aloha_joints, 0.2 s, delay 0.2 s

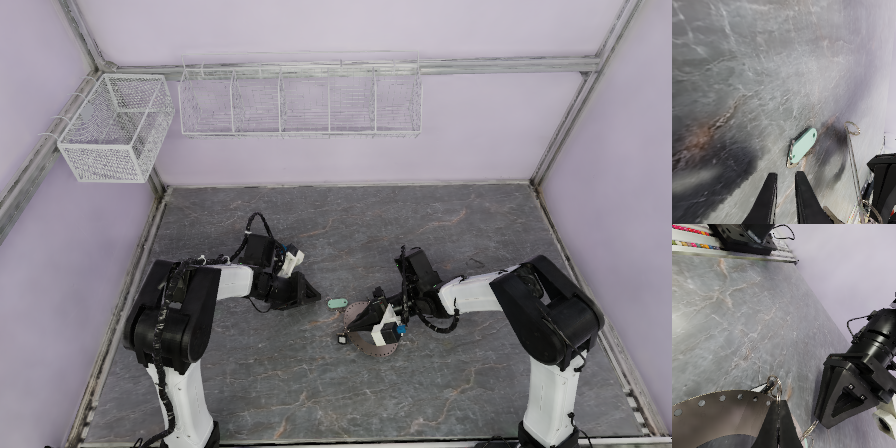R joints 30 113 52 6 -67 -98, 254 16 73, -25 91 -32, 60 41 69, 2. L joints -13 110 56 -10 42 -19, 349 106 32, 14 -73 -67, -14 -68 72, 12. Camera -119 62 871, 64 -1 -77, -2 -100 0
[-0.222, 1.922, 0.970, -0.178, 0.736, -0.332, 0.14, 0.516, 1.966, 0.912, 0.107, -1.166, -1.710, 0.02]

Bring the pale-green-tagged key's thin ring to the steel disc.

[-0.222, 1.945, 0.986, -0.159, 0.776, -0.334, 0.14, 0.517, 1.963, 0.902, 0.105, -1.164, -1.824, 0.00]
